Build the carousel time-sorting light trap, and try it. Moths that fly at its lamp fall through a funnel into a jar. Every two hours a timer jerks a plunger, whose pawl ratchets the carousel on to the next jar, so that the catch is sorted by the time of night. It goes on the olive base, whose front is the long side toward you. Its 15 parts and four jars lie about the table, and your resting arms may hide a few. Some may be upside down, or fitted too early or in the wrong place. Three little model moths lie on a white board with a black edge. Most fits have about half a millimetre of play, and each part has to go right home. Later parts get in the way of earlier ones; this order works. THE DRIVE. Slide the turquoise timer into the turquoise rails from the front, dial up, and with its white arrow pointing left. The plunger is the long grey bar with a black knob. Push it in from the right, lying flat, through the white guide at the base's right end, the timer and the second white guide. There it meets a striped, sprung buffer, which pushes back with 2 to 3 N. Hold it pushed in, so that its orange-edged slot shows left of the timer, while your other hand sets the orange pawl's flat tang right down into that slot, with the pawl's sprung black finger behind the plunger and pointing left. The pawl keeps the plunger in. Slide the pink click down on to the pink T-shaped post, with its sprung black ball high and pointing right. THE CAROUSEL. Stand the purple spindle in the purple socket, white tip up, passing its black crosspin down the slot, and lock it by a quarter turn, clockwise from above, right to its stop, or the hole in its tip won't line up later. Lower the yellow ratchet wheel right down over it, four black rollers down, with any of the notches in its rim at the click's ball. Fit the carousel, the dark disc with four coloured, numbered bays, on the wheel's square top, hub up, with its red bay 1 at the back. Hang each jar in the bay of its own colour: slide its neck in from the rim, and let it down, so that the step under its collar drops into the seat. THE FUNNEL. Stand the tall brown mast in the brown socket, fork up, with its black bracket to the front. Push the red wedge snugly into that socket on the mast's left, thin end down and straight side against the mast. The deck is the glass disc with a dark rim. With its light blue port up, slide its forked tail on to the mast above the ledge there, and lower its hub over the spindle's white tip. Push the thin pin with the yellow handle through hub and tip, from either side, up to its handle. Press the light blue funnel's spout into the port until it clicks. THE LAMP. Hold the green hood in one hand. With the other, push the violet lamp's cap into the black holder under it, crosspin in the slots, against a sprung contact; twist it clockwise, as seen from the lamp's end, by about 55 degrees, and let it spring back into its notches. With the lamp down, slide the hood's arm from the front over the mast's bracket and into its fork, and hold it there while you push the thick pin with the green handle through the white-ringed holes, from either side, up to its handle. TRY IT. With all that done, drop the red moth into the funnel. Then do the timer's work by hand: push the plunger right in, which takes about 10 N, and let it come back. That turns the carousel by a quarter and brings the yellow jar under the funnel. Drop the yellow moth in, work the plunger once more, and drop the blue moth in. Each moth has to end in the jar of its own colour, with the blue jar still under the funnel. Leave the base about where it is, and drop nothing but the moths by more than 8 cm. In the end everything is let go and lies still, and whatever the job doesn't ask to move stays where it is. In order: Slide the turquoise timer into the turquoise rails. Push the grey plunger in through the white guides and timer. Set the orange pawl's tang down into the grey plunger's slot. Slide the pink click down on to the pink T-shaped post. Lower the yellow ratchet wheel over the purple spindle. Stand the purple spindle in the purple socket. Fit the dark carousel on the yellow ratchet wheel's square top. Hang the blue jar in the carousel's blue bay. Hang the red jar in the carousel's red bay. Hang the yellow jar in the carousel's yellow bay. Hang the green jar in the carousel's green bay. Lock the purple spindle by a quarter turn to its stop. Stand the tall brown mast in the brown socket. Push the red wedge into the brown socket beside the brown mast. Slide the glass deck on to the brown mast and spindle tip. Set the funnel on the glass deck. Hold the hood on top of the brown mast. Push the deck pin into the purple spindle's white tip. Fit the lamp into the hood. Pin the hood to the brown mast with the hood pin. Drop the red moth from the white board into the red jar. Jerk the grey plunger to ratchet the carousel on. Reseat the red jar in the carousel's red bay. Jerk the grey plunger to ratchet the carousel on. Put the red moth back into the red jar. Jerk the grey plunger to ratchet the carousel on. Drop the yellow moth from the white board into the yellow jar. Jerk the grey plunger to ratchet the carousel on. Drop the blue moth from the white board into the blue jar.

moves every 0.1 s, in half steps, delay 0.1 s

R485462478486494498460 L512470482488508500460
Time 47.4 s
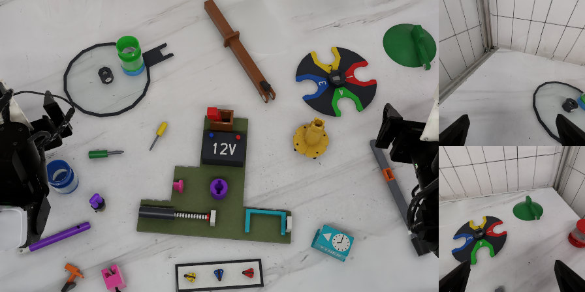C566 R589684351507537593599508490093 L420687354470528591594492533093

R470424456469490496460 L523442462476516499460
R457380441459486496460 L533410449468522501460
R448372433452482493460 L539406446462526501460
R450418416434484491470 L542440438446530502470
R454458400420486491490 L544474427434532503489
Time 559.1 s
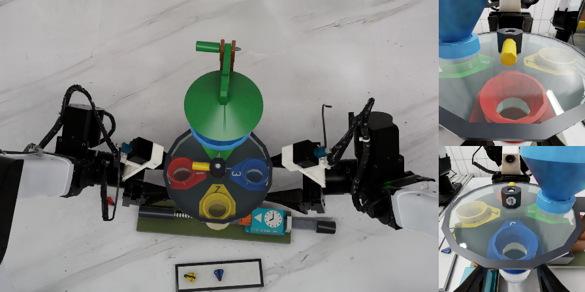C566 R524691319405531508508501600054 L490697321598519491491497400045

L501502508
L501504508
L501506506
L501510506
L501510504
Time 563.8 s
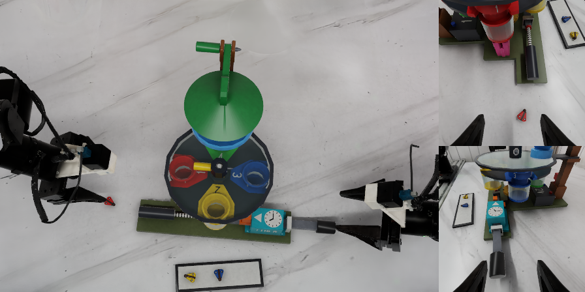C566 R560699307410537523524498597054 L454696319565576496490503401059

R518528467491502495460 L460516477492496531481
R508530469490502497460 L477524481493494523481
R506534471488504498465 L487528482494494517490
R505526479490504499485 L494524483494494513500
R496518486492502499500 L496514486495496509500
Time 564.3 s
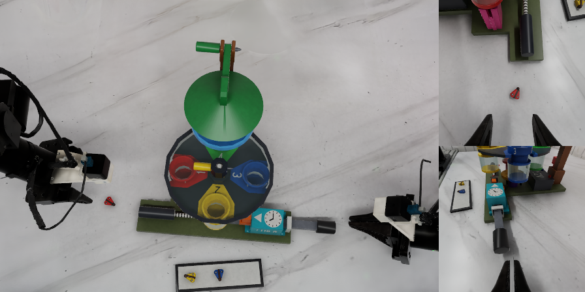C566 R563705304412540526527498596000 L450699317553585495490501401041

R488514490492500501500 L497506490497494505500
R484514488492500501500 L496504488496494503500
R480512489490500503500 L498504488496494501500
R481510491490500503500 L498502486496496501500
R481508493490500503500 L499500490
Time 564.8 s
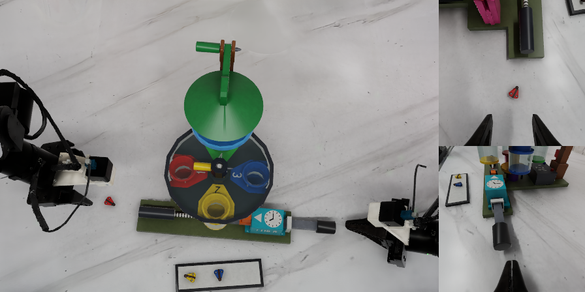C566 R561708304413542526527496596000 L450700317552586496491500400041

R485504494491502505500 L499500494
R489500491491502505500 L499500494
R491496491491502505500 L499500496
R491494491491502505500
R490494489491500507500
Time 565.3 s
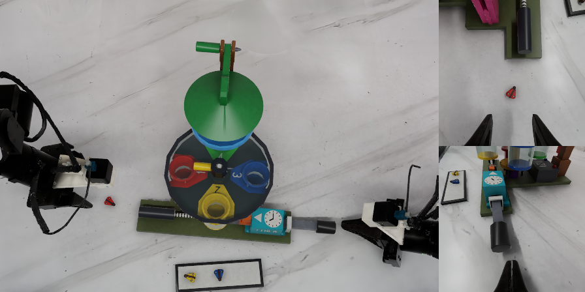C566 R561710305413543526527496596000 L450700316551586496492500400041

R490492487491500507500
R492492489493500505500
R492492489493500505500
R493492493495500505500
R495494497
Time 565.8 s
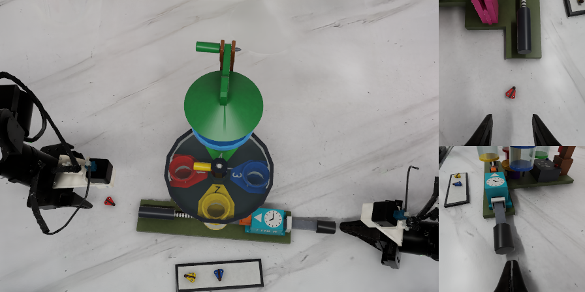C566 R560709304413542525527499596000 L450700316551586495492500400041

R498496498
hold
hold
hold
hold
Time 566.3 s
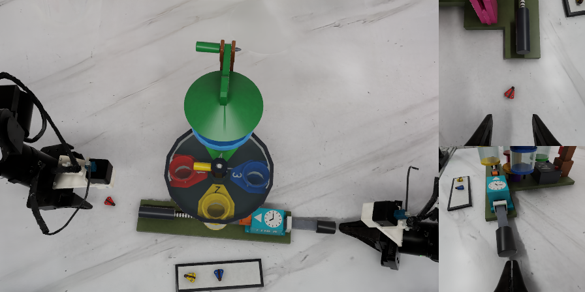C566 R559709303412541525527501596000 L450700316551586495492499400041

hold
R494500501
R486498500500500502500
R480498501
R479498507
R480498513
R474498514504500501500
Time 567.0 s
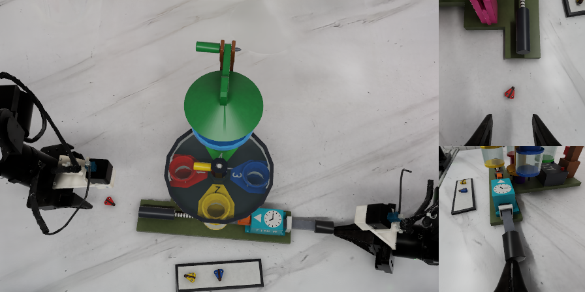C566 R556708302412541523527502596000 L450700316551586495492499400041

R472498514
R468496515
R470494516
R470494518505502503500
R471494520506502501500
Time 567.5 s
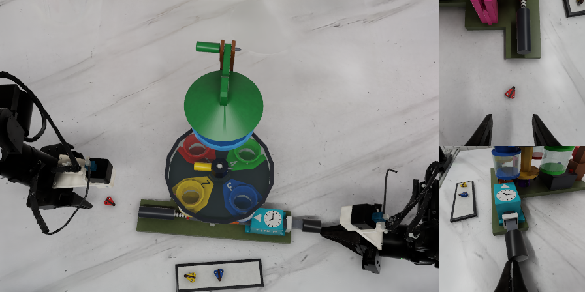C566 R550709301411541522526503597000 L450700316551586495492500400041

R471494522508502501500
R475492526510502499500
R479492525510502499500
R488492526512502498500
R492490527514502498500
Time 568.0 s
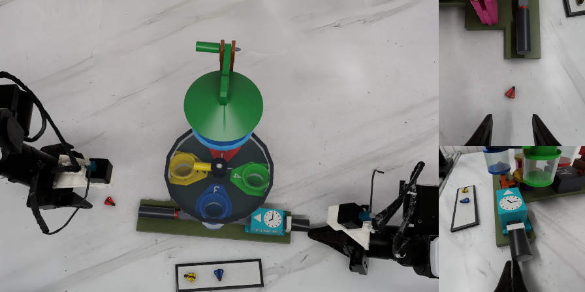C566 R545709301411541521527508596000 L450700316551586495492500400041

R506492525516500498500 L512522502498492500500
R519492524518498497500 L525544503498484500500
R519490524518498497500 L521544503498484500500
R533492520514500498500 L522546501498486500500
R538494513512498498500 L519538509502488500500
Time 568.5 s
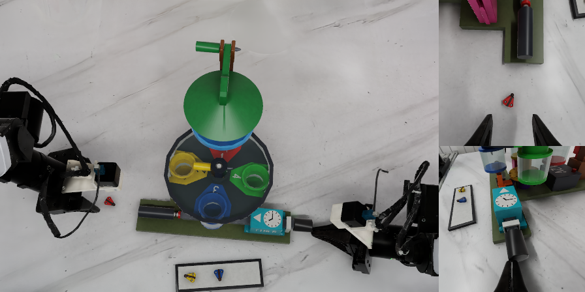C566 R548709301412541523528506596000 L453704316551586497496499400041

R532494512510496501500 L517536508502492500500
R529494504510494501500 L514536502
R524496499508494501500 L510534503
R524496497506496503500 L510532501
R520496497505496503500 L510530499
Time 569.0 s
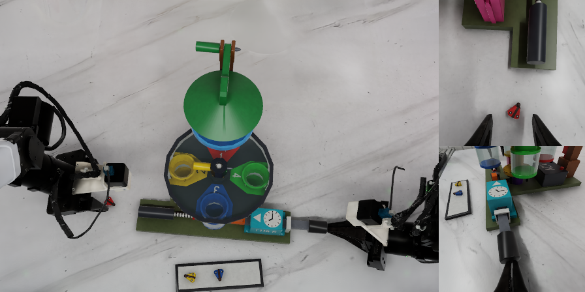C566 R555709303413542525529503596000 L455708317551586500498501400041

R516496500506496501500 L508528497496496501490
R518498501506496499500 L503528495496496501490
R519500505506498499500 L503530494496498501494
R519502505 L501530494
R515502504 L501526494
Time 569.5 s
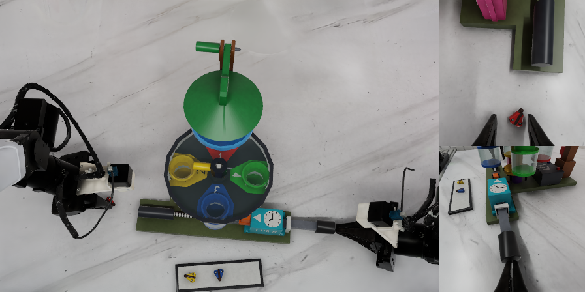C566 R558708303412540525528502596000 L456710317552586500499500400031

R511502505 L501520492
R507502505 L501518492
R507504505 L501518492
R507504507 L501514494
R507504507 L502508498
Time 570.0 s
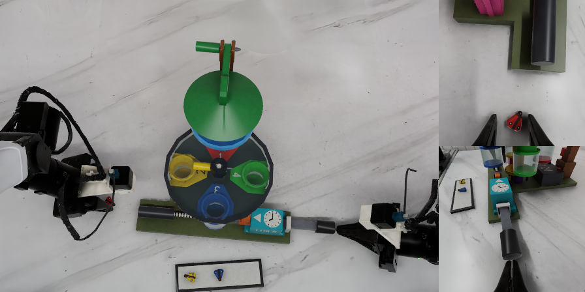C566 R558708302412540524527501596000 L456712317552586499499499400031

R507504507 L502506498
R505502505 L500506498
R503502504 L500506498
L499506496
L499506496
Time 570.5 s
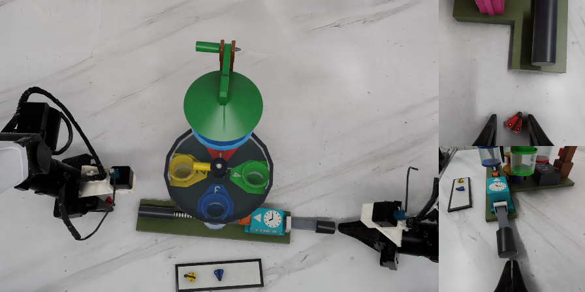C566 R559708303412540525527500596000 L456712317552586499500499400031

L501506496498500500478
L499506494498500500478
L499506496498500502488
L497506496498500502494
L497506496498500502494
